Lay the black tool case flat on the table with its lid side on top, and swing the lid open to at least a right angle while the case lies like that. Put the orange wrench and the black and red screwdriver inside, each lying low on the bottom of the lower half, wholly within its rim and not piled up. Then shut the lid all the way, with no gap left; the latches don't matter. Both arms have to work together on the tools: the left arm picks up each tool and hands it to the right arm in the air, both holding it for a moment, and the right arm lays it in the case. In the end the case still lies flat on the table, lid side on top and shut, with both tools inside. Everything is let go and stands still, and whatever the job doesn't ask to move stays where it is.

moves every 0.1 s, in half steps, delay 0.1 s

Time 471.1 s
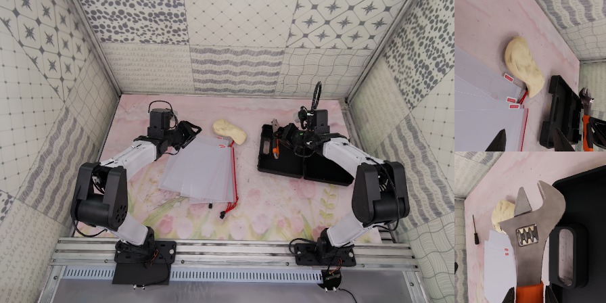C558 R561694390447566553572568486023 L477689392552558563564425516042

R592506481495502448490 L401590501464484563500
R594506482497502447490 L399590499464484563500
R597508483497502447490 L398584497466484562500
R571498488499500463490 L423568491471488547500
R572500490499502465490 L423564491470488545500
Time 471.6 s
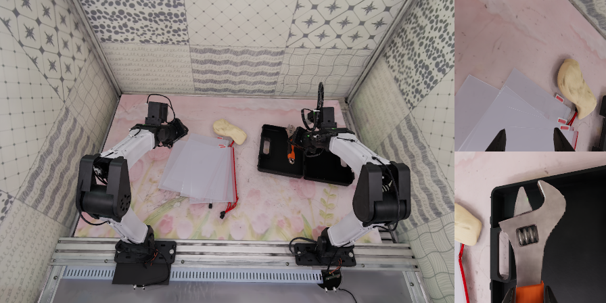C558 R577699388472582550589541483023 L462697396524576560583451528042

R575506493499502463490 L419564492470488545500
R566504493500502469490 L426558494473490540500
R575512493498502468490 L422560493474488542500
R574520491496502468490 L425558490473488540500
R573526487494504469490 L428554492473488540500
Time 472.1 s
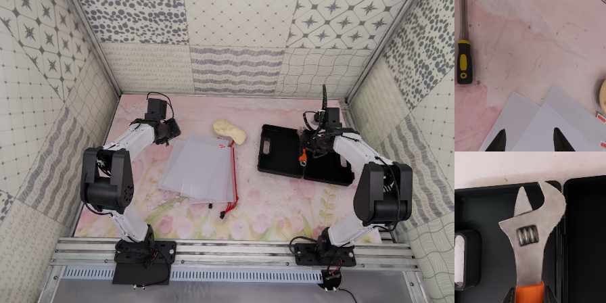C558 R589701388489586551596522483023 L451702399504582556589471535042

R552526487494504477490 L443548488475490531500
R546528486493504481490 L448544484476492527500
R540526488494502483490 L452544483477492524500
R541524492496504485490 L453544485477492524500
R539522490496504485490 L457544484477492522500
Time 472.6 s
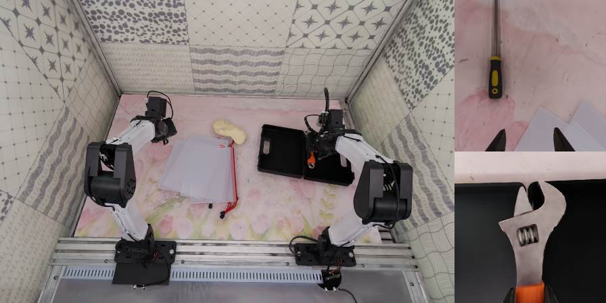C558 R597705387501587549598509482023 L444704401491584554591485539042

R535520491497504488490 L463542483478492520500
R531516492496504491490 L464540482480494518500
R529516491496504491490 L466538482479494516500
R529516491496504491490 L466538482479494516500
R527516491498504490490 L467538484479492516500
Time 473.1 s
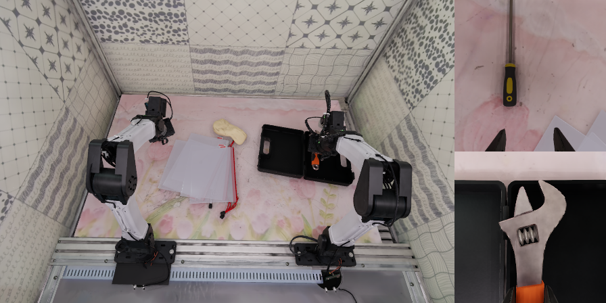C558 R601706387507587548598502482023 L440705402484584552591492541042

R522514490497504495490 L472538480479494514500
R518512489497504497490 L476538479480494511500
R514510490498504499490 L479536476480496509500
R512510491 L482536478481496507500
R510510489496506499490 L482536478481496507500
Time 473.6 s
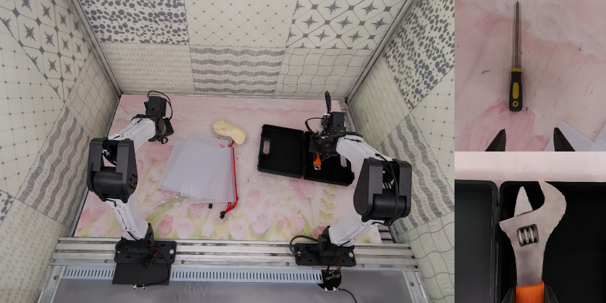C558 R603707387509587548598499482023 L439706402481584552591495541042

R510510489496506499490 L484536477481494507500
R510508489496506501490 L486530479483496506500
R506508490 L492518484486496503500
R502504493 L495506489494498501500
L497500497
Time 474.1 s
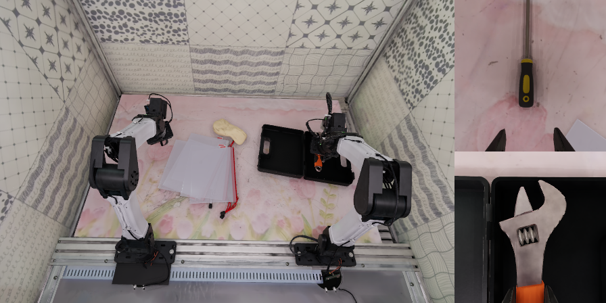C558 R604708386511588547598498481023 L437710400478587544590501543042

hold
hold
hold
hold
hold
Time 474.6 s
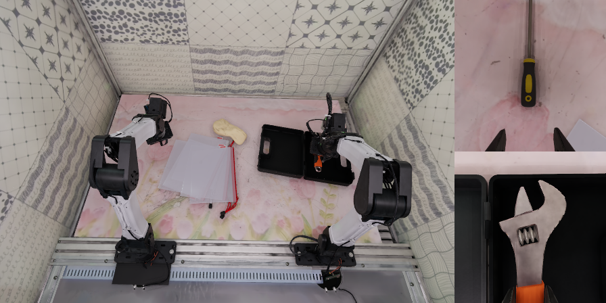C558 R604708386511588546598499480023 L437710400478587544590501543042

hold
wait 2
R504524507504502499490 L494524508500502500494
R505546511508504498490 L488542518500504500494
R504548509508504498490 L490546517
R504550509506504499490 L494550516
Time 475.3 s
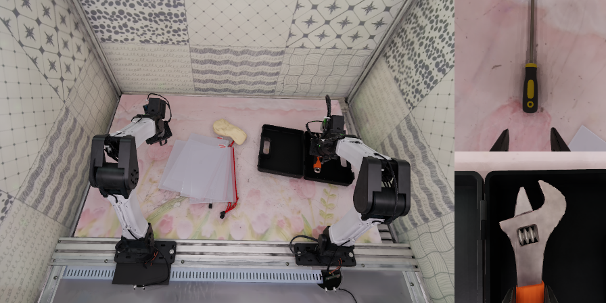C558 R604714385511588546598499479023 L434713401477587544590501544036

R506534515508502498490 L500542515
R505528519512502497490 L501534518
R504528515510500498490 L500532516
R503518512508500498490 L502524510
R503506512506500499490 L502522510
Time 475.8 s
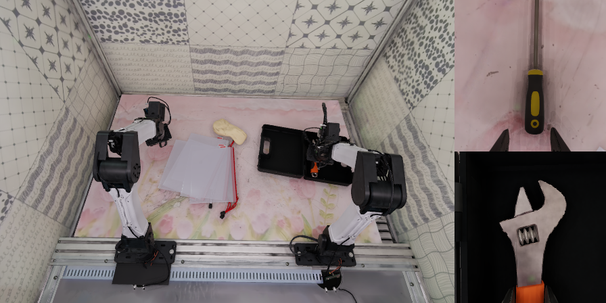C558 R605721386512587547597499478023 L433719403477587544590502544036

R501504506 L503522512
R501504504 L503526512
R501504504 L503530512
R501504504 L501526512
R500504502 L502520514
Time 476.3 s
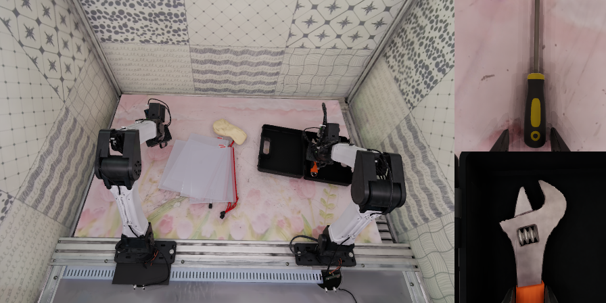C558 R605721387512587548597499478023 L433722404477587544590502544036

R502502500 L503514512
L505510511
L507506511
L506506509
L506508509
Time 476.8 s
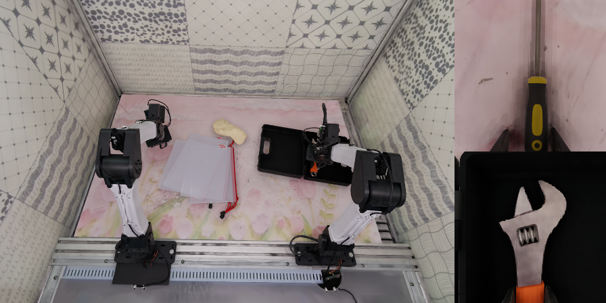C558 R605721387512586549597499478023 L432723405477587544590502543036

L506508509
L506506507
L505504505
L503504503
L503504503
L502504501
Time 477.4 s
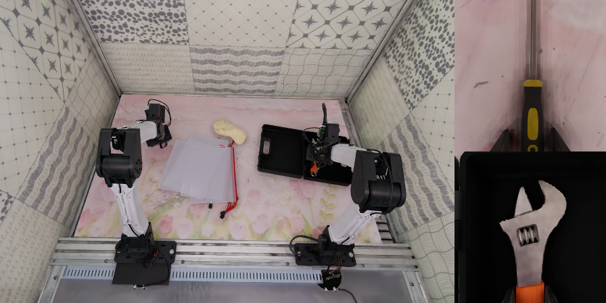C558 R605721387512586549597499478023 L433723406478587545591501542036

L501504498
L501504496
L501504496
L501506496
L501504496
L501504496
L501504496
R500500500500500500514 L501504496498500500464
R500500500500500500514 L501504496498500500464
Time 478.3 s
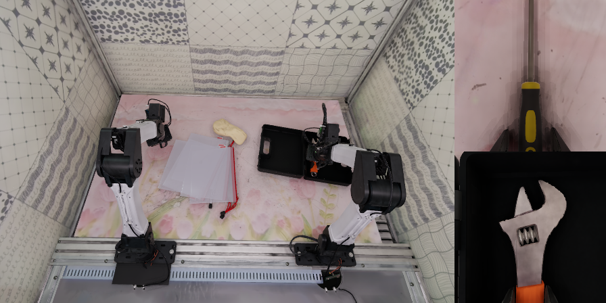C558 R605721387512586549598499478024 L433723406478586545591501542019

R500502500500500500512 L501504496498500499482
L501504496498500499482
L501504496498500499482
R499502496 L501504496
R494474493 L501504496
R491444490499500504500 L499504496
